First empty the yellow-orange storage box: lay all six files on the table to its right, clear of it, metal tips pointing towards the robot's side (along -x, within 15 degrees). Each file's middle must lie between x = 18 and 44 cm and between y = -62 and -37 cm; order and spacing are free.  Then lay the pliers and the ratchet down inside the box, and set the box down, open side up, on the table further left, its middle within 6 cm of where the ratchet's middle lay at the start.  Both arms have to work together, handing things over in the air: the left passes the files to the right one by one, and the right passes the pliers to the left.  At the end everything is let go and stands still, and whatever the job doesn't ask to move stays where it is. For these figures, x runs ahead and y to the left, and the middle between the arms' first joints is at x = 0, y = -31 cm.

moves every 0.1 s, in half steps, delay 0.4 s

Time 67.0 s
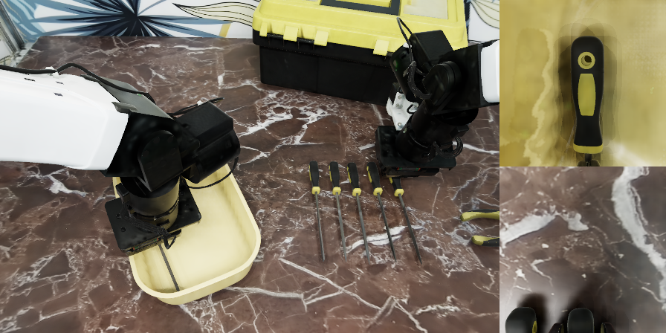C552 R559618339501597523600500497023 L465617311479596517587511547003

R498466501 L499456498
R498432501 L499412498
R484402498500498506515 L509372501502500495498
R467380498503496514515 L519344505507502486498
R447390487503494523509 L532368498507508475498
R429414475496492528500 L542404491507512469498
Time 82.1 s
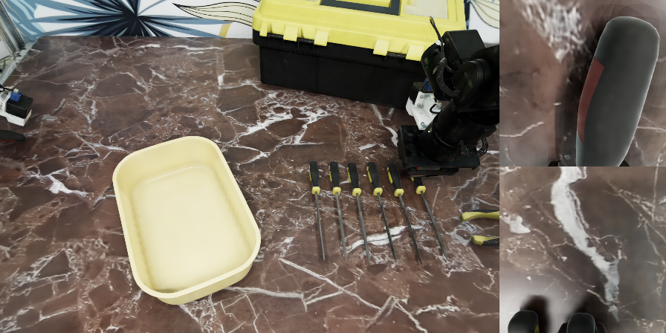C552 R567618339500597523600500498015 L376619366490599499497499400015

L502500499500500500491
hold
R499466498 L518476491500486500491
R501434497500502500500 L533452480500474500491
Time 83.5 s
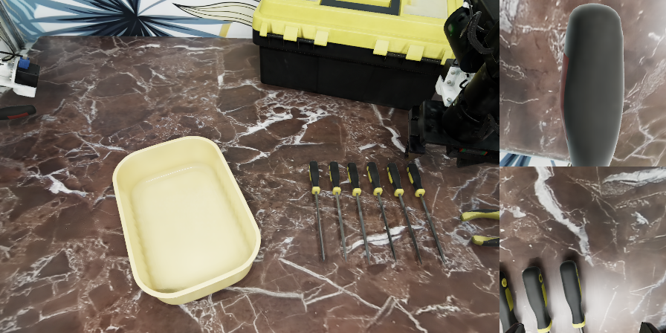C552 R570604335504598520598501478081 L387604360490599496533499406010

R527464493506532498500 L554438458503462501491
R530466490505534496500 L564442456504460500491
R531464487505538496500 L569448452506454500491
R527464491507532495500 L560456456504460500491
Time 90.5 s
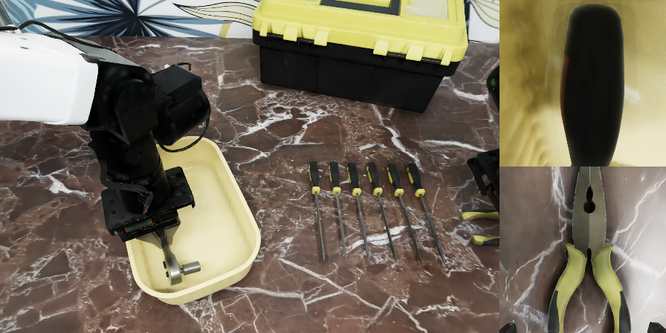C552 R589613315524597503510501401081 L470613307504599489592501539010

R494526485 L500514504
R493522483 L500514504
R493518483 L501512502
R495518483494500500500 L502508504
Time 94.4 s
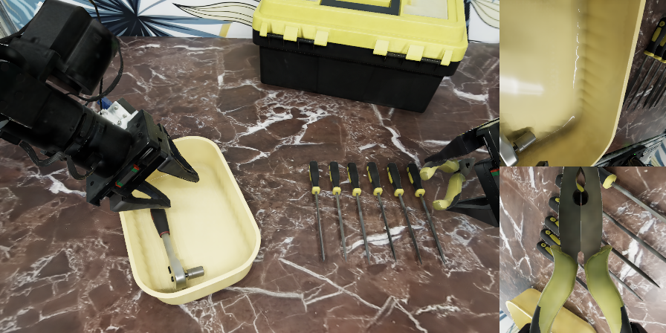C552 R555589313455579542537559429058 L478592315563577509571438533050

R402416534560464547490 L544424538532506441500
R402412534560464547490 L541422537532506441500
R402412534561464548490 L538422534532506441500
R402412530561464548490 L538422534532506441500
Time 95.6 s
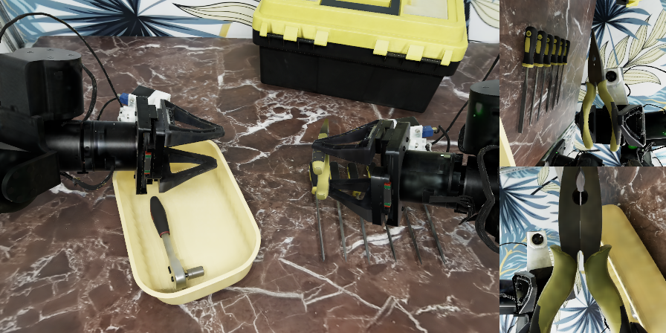C552 R520586319412527539517595472058 L490583326594524523521403516050

R471428499541484522490 L510452503521508478500
R473430498539486521490 L509458501518508482500
R475434497538486519490 L508462499518508482500
R478436498535486518490 L507462497517506484500
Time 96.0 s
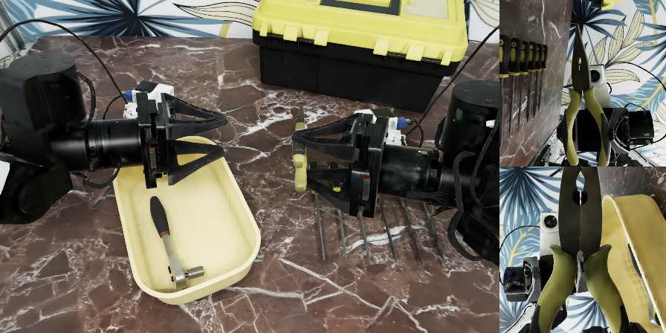C552 R515584320408517535511597480058 L492581328596514524511401512050

R484438498533488517490 L505466496516506487500
R488438498531490513490 L502468495515506489500
R490438497531492513490 L502472495514506492500
R492440497531492511490 L504478494512506493500
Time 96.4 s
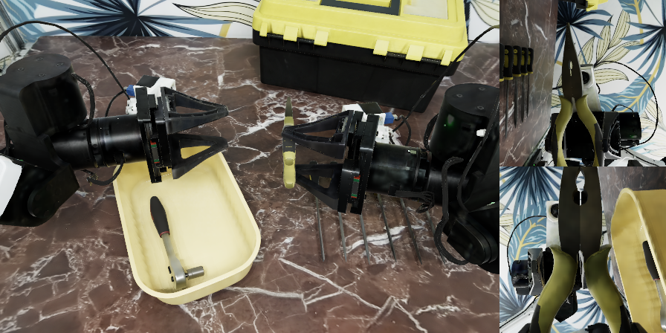C552 R512583320406511532506599485058 L492579329597508524506401509050

R493444499528492510490 L504480494510506494500
R493448499527492508490 L503486497509504496500
R494452500525494507490 L501488497507502497500
R496458502522496506490 L500492500
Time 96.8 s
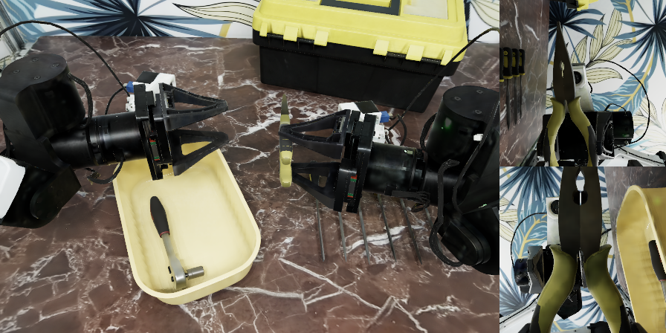C552 R511582320405508532504599487058 L492577329597505524503400507050

R498468501518498506490
R500478500512498504490
R501488502507500501490
R501494502
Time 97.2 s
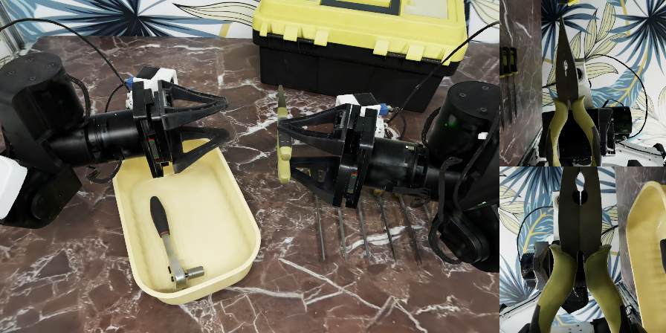C552 R510578320404504529502600493058 L493576328598502522501400503050

hold
hold
hold
hold
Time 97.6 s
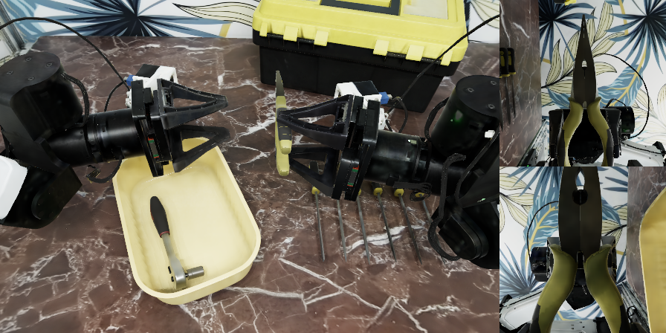C552 R510576320404501528501600499058 L493575328598501522501400502050

R501502502
R501504502
R501504502
R501506502
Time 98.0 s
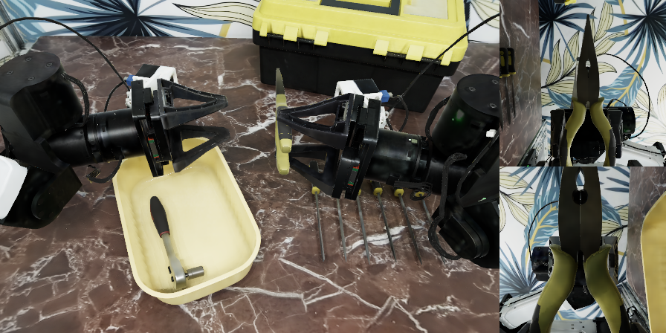C552 R510575320404500528500600500058 L493575328598501522501400502050

R501504502
hold
hold
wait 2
L524500521
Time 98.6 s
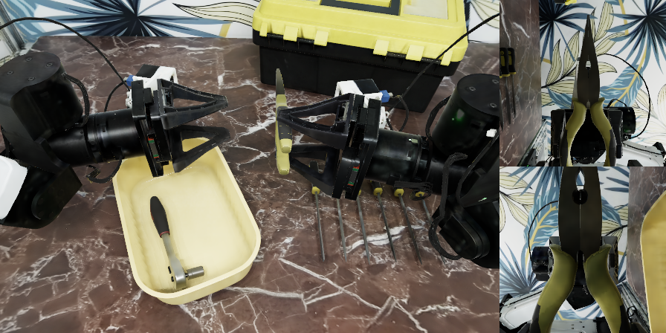C552 R510575320404501528501600499058 L493575328598502522501400502050

L546498539
L553496545
L555494540
L548496532
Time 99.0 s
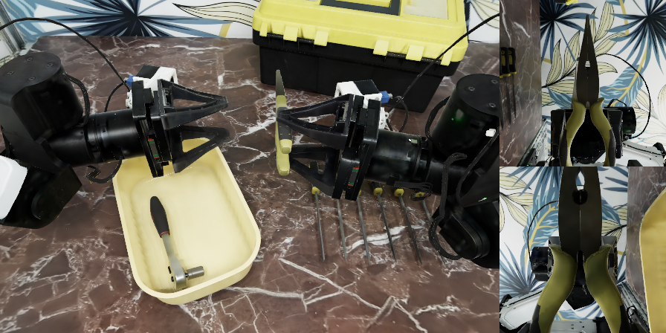C552 R510576320404501528501600499058 L493576329598502522501400503050

L546500529
L539500525
L525498518
L521498513
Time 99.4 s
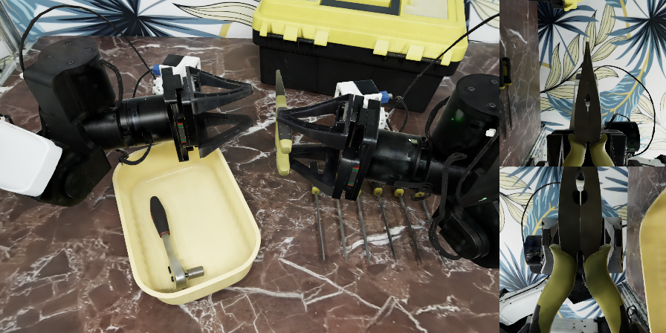C552 R510576320404501528501600499058 L502575335598502521501400502050

L521498509
L523498508
L522498506
L521498509
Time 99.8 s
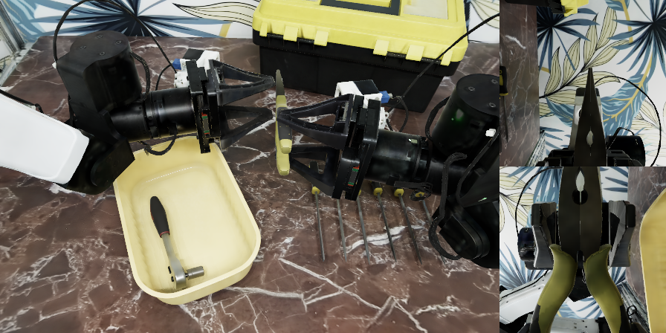C552 R510576320404501528501600499058 L507576338598502522501400503050

L521498509
L520498507
L513498505
L508496503
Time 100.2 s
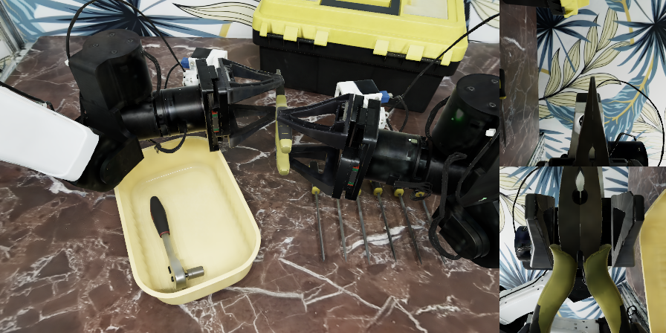C552 R510576320404501528501600499058 L510576339598502522502400503050

L505496502
L505496502
L505496502
L504496500
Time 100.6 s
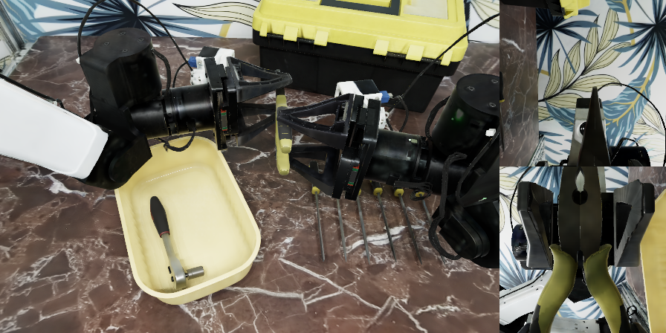C552 R510576320404501528501600499058 L512576339598502522502400503050

L504496500
hold
hold
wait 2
L500500500500500500460
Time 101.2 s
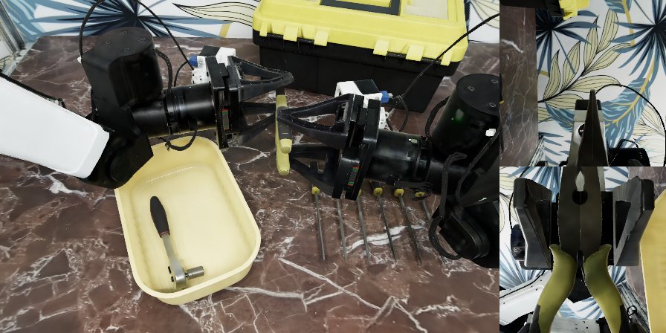C552 R510576320404501528501600499058 L512576339598502522502400503050

L500500500500500500460
L500500500500500500470
L500500500500500500480
L500500500500500500480
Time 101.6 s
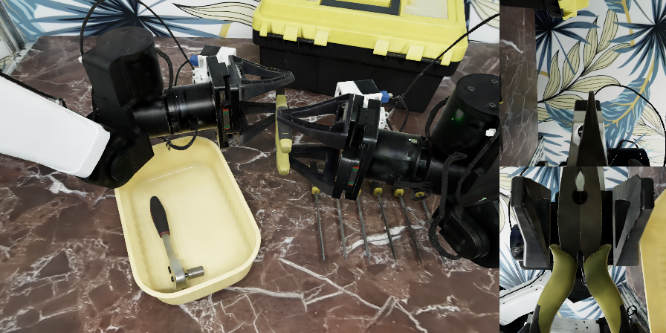C552 R510576320404501528501600499058 L512576340598502522502400503031

L500500500500500500480
R500500500500500500525
R500500500500500500525
R500500500500500500522
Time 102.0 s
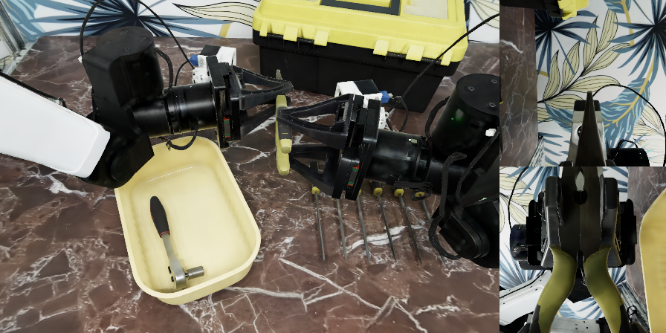C552 R510576320404501528501600499058 L513576340598502522501400502021

R501508497 L500494500
R501510497 L499490498
R501510497 L499490498
R530510488 L480494498500498506490
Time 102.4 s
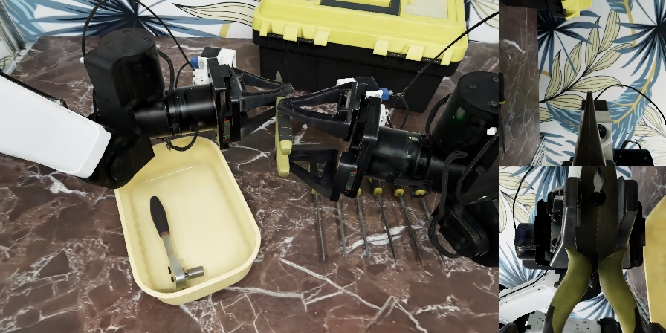C552 R510574320404500528500600501081 L513577340597503522503400504021

R559510480 L459498495498496516490
R572510475497500497500 L448500493498496520490
R576510473497504493500 L447500492497494529490
R574514474495506487500 L458512487495494535490
R569520478492508486500 L469522482491496536490
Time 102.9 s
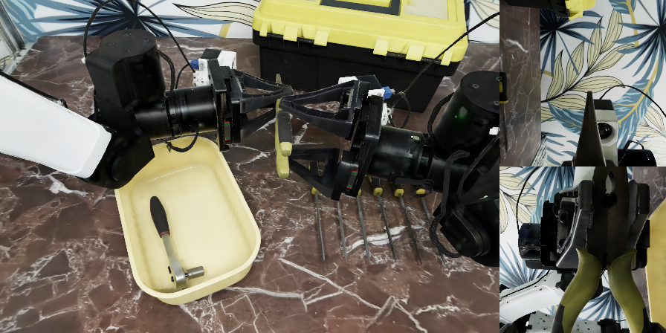C552 R514574320405500530500600501081 L512578339597506522505400504021

R569526484491514482500 L470526484491494541490
R572538490486518477500 L467524488490492545490
R556542490484514483500 L472512490493494535490
R550542490484512483500 L469510487493492540490
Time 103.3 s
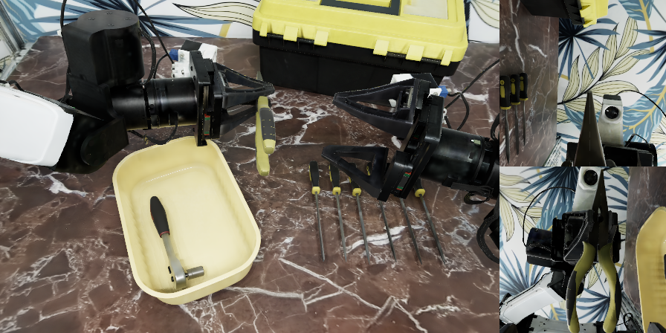C552 R528571319408501539503600505081 L505577338595519526519402505021

R546540492485512485500 L465516484492492544490
R533530491487508488500 L462518481490490549490
R514516492491502493500 L460516477490490554490
R500512494492496497500 L455520475488490555490
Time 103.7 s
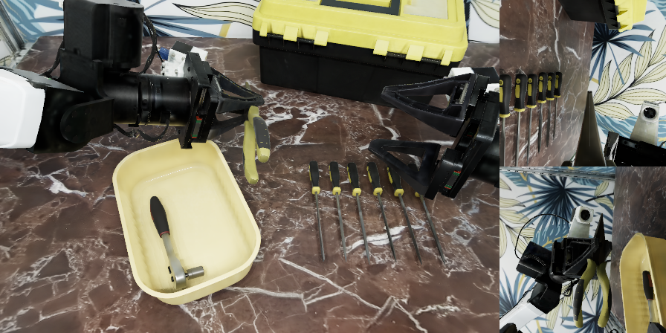C552 R538572320414509550512599504081 L502580338588538528536407510021

R498510494493496499500 L453522474487488557490
R498506496496496500500 L448524474487488557490
R497504497 L447524472487488557490
R497502497 L446526473487488557490
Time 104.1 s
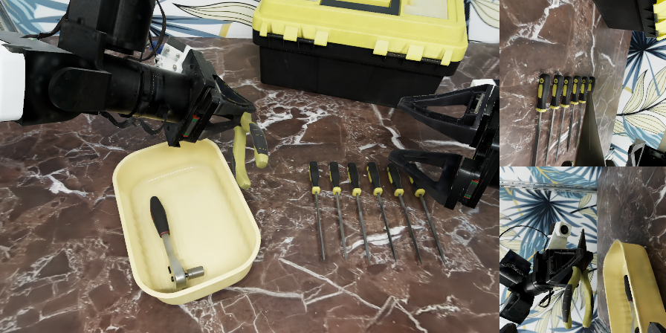C552 R543574319417515554517598500081 L498582337575559530557419516021

R497502497 L444532473486486560490
R497502497 L442538474482486561490
L441542472482486561490
L437540472482484561490
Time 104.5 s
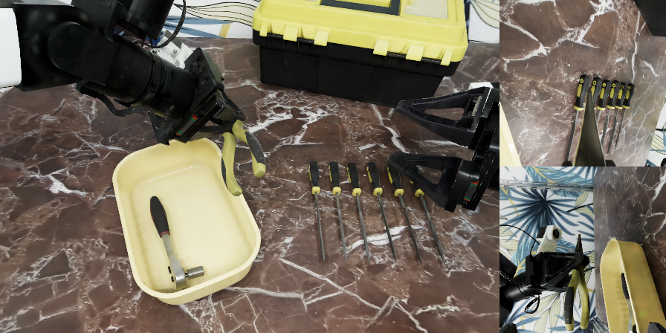C552 R543575319417516553518598499081 L494583335556576532574437521021

L437536472482484561490
L444526475485486547490
L447522476485486543490
L446520475486486540490
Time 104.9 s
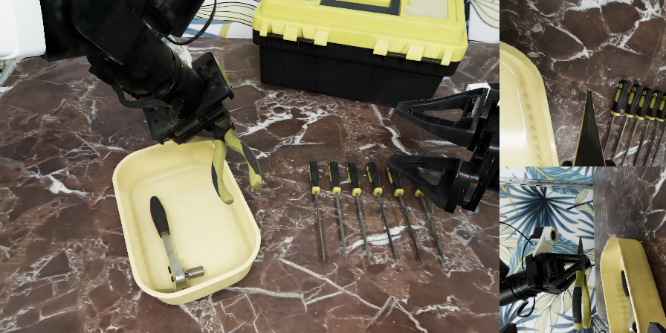C552 R543575319416516552518598498081 L490587333533589530587459527021

L451518477488486539490
L456516477488488535490
L453516476488488535490
L451514477488486535490
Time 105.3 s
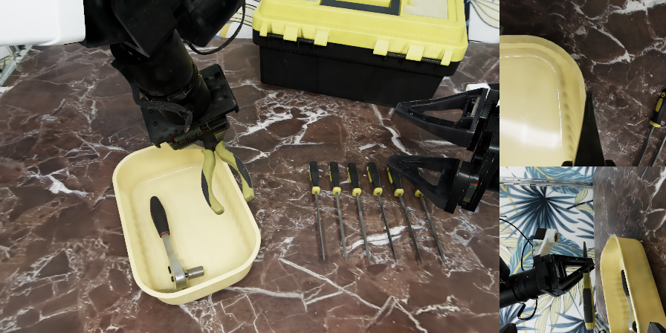C552 R543575319416516552518598498081 L486589332514595528592477531021

L454512478490488534490
L459510480490490528490
L462506481491492521490
L466504481492492516490
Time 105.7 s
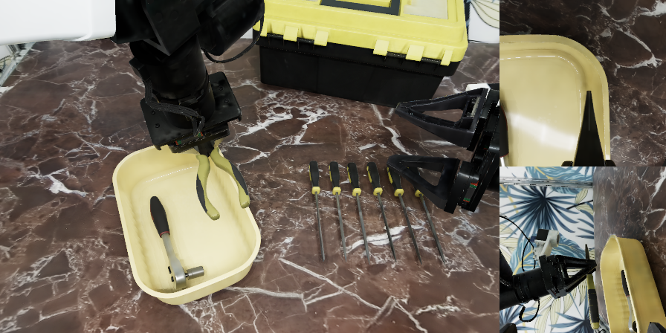C552 R543575319416516552518598498081 L484590331502596526593489534021

L469502482493492514490
L472502484493494514490
L475502487494496511490
L482504488495496509490
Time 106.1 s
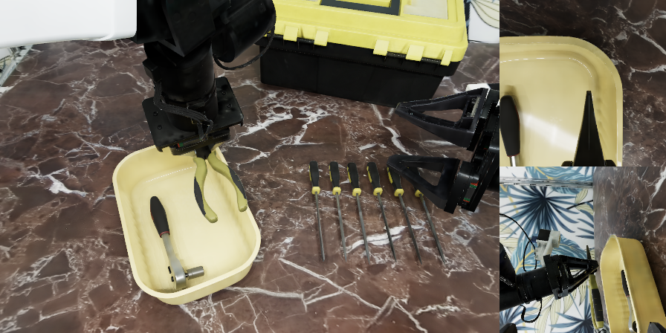C552 R543575319416516552518598498081 L483591330495597525593495536021

L487504490496498506490
L493504494
L497502497
hold
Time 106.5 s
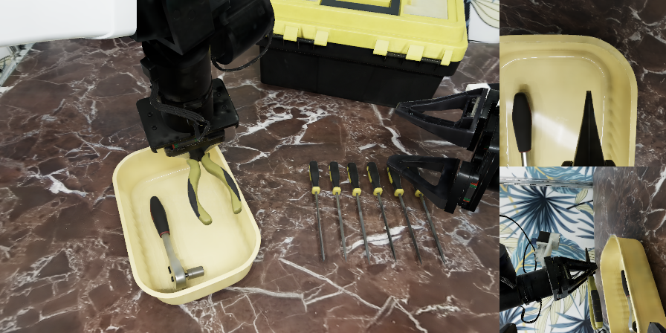C552 R543575319416516552518598498081 L480591329491597523592500538021

hold
hold
L501532502
L501562502
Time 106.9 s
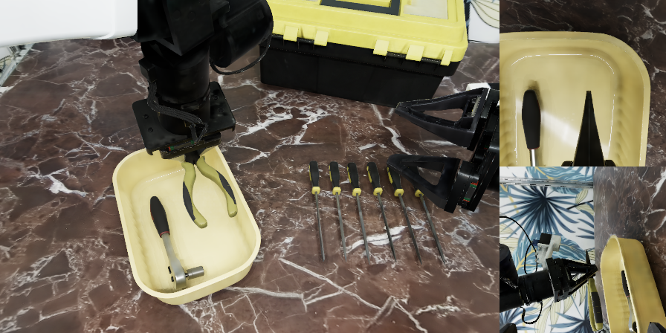C552 R543575319416516552518598498081 L479591328489597522592502539021

L499582503
L500592506
L507590512
L510572513506502493490
L510562513506502493490
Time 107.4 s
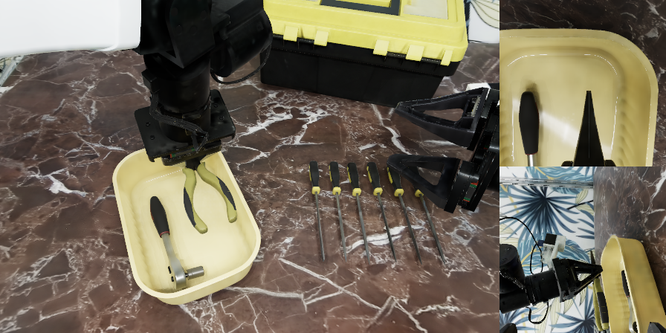C552 R543575319416516552517598498081 L478598327487597521592504539021

L510554513506502493490
L507542512505502496490
L503534507
L502520506
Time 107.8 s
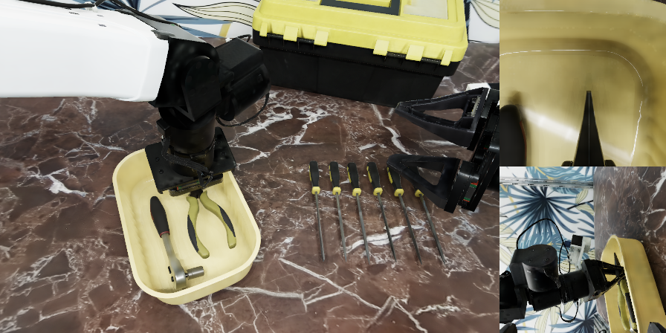C552 R543575319416516552517598498081 L478611327487597520592504539021

L500512504
L497510503
L496510500
L495510498
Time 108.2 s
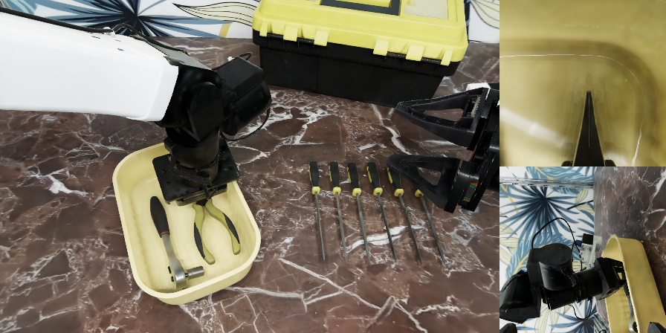C552 R543575319416516552517598498081 L479616328489597522592502539021

L493510499
L495508498
L496504502
L498502501500500500516
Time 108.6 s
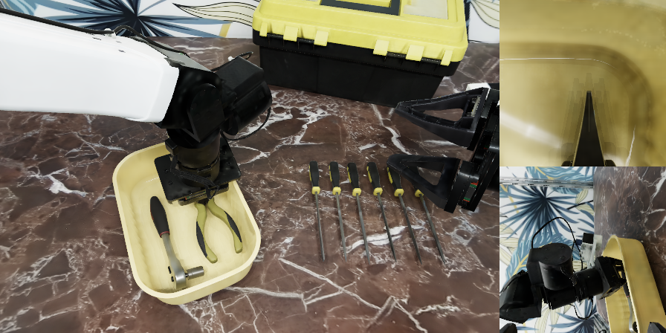C552 R543575319416516552517598498081 L480616328490597523592501539021

L498502501500500500516
L498502501500500500514
hold
hold
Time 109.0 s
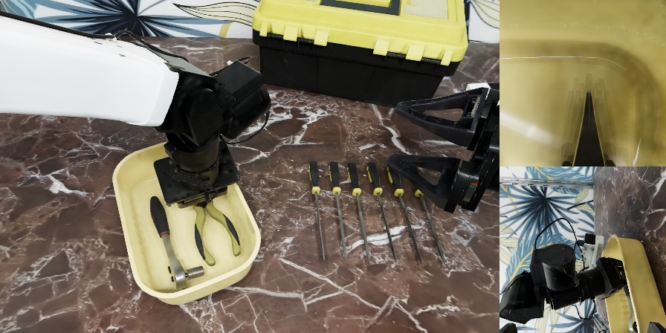C552 R543575319416516552517598498081 L479617328489597522592501538021

hold
L499460498
L499420498
L504378500
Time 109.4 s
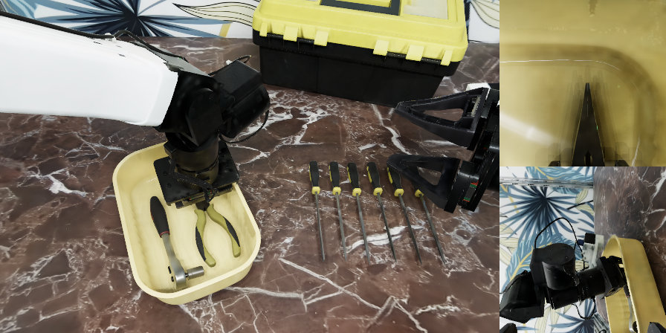C552 R543575319416516552517598498081 L479617328490597523592501538035

L512348502
L530372490500500504500
L539412475494498511500
L542454465490498517500
L534488462486496519500
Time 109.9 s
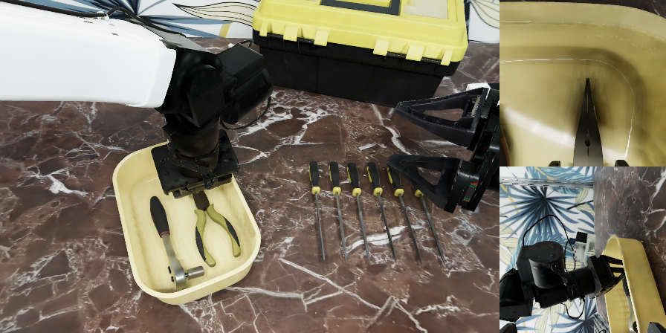C552 R543575319416516552517598498081 L480606330489597523592501538035

L509498470487494516500
L508490477492494512500
L510486483496494510500
L520486485497496508500
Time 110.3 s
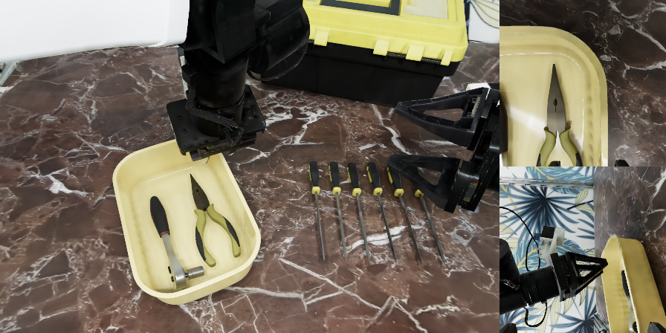C552 R543575319416516552517598498081 L489594329487597522593504536035

L522490485497496508500
L515492485497496508500
L514492486497496508500
L514490486497496508500
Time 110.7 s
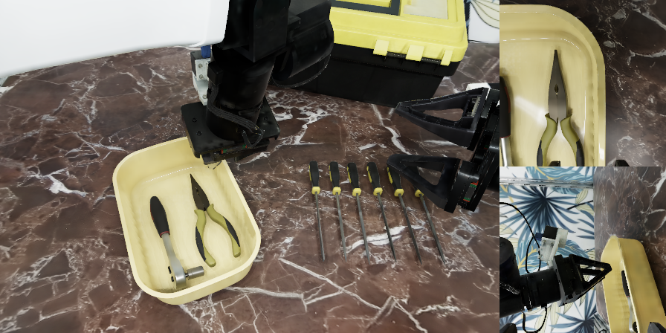C552 R543575319416516552517598498081 L492594328482596519593510537035

L514490486499496507500
L507492486498496505500
L501492487
L500494489
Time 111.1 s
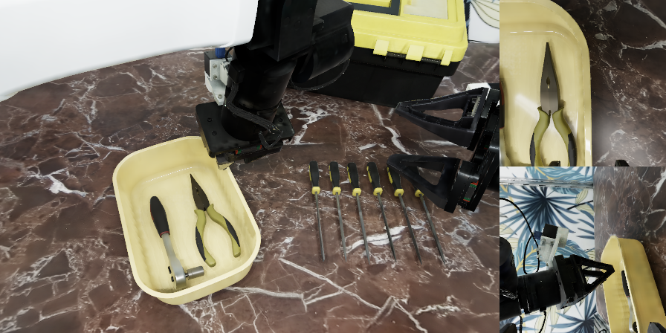C552 R543575319416516552517598498081 L494594327479596518592513537035

L501494491
L503494490
L503494492
L501494493
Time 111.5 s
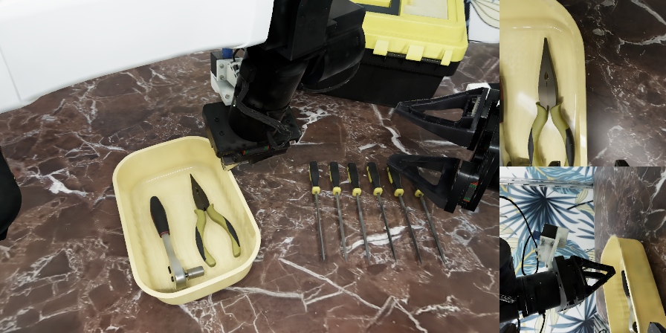C552 R543575319416516552517598498081 L495594326478596517592515537035

L500496496
L498500496
hold
hold
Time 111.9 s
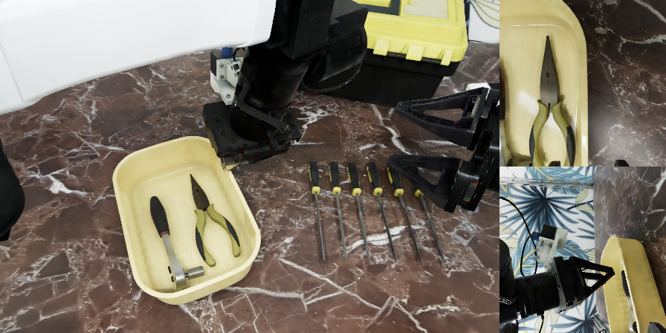C552 R543575319416516552517598498081 L496593326477596517591515538035

hold
L498526496
L495550493501500502500
L492574490
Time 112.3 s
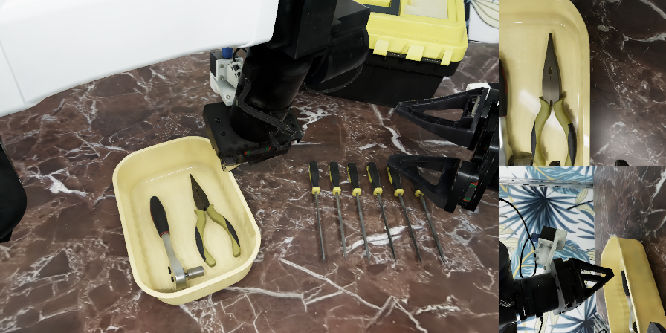C552 R543575319416516552517598498081 L495593325477596517591516538035

L494574496
L502560504506500493500
L506546508509500490500
L512522513509500490500
L509508511507500491500
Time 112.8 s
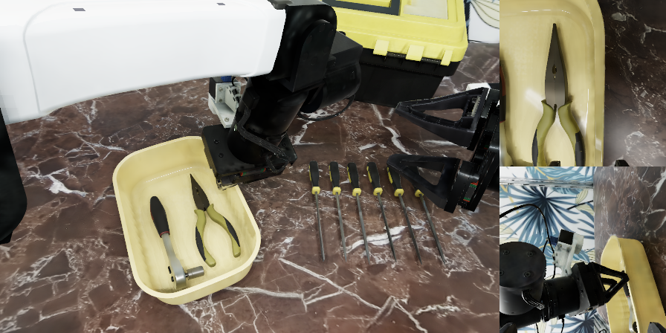C552 R543575319416516552517598498081 L492604322471595513590522537035

L509496511507500491500
L503494507506500493500
L500494504
L499492503
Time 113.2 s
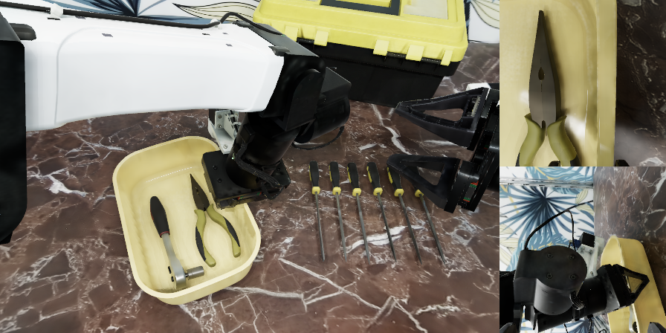C552 R543575319416516552517598498081 L492611322473595514590520538035

L499490503503500497465
L502486504503500497465
L502488504503500497486
L496488502
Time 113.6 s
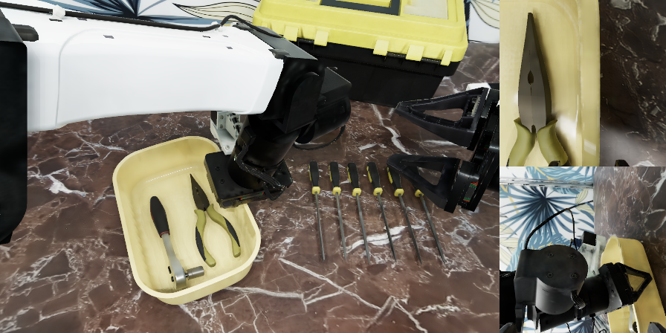C552 R543575319416516552517598498081 L493612323473595515591519538035

L496488500
L495488498
L494468496
L492448497
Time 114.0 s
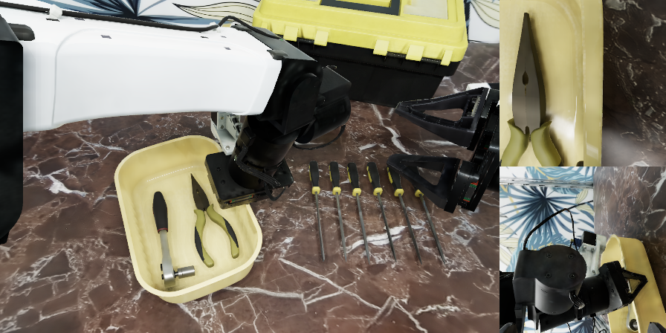C552 R543575319416516552517598498081 L494612323476596517591516538004

L482422503
L473404509499504503497
L448418515497508503497
L420442522496512506497
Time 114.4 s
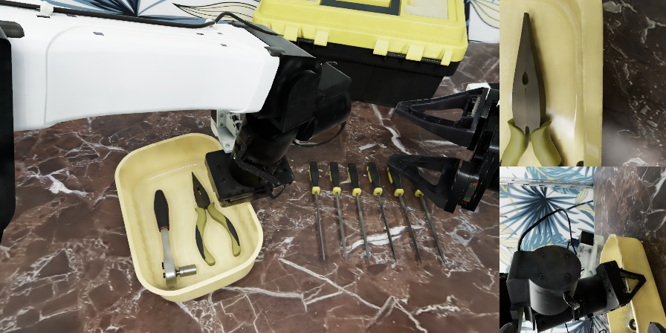C552 R543575319416516552517598498081 L494609323476596517591516539004

L412468523495512509497
L410492524493516509497
L417502530495518509497
L422504536498520505497
